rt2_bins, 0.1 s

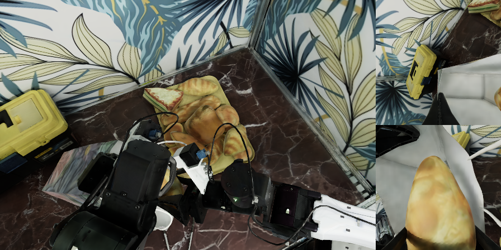R 282 -4 252, 57 75 -35, 60 -66 -46, 71. L 367 81 334, 81 14 -57, -43 -52 -74, 2. Camera 159 1 774, 41 -19 -89, -43 -90 -1

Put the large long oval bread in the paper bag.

0 128 128 128 128 128 128 70 128 128 128 128 128 128 255
